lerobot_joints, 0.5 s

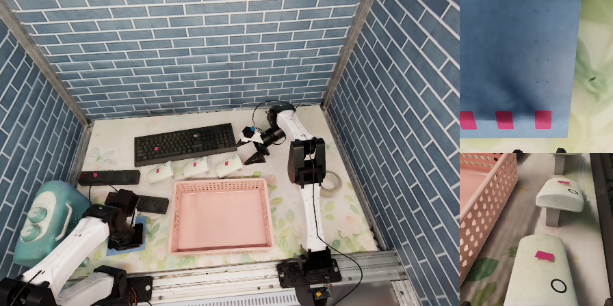R joints 3 143 126 -89 -58 -109, 426 -136 100, -21 84 -50, 97 23 -1, 87. L joints -17 63 34 -62 0 -21, 133 264 41, -2 1 -100, 7 -100 -1, 23. Camera -119 -46 904, 57 -4 -82, -9 -100 -1
{"right_j1.pos": 3.3, "right_j2.pos": 143.2, "right_j3.pos": 126.2, "right_j4.pos": -89.2, "right_j5.pos": -58.0, "right_j6.pos": -109.2, "right_grip.pos": 95, "left_j1.pos": -16.9, "left_j2.pos": 63.3, "left_j3.pos": 34.1, "left_j4.pos": -61.8, "left_j5.pos": 0.3, "left_j6.pos": -20.7, "left_grip.pos": 25}

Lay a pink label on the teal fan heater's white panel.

{"right_j1.pos": 3.3, "right_j2.pos": 143.2, "right_j3.pos": 126.2, "right_j4.pos": -89.2, "right_j5.pos": -58.0, "right_j6.pos": -109.2, "right_grip.pos": 96, "left_j1.pos": -17.3, "left_j2.pos": 65.7, "left_j3.pos": 30.7, "left_j4.pos": -54.8, "left_j5.pos": 0.3, "left_j6.pos": -21.6, "left_grip.pos": 26}
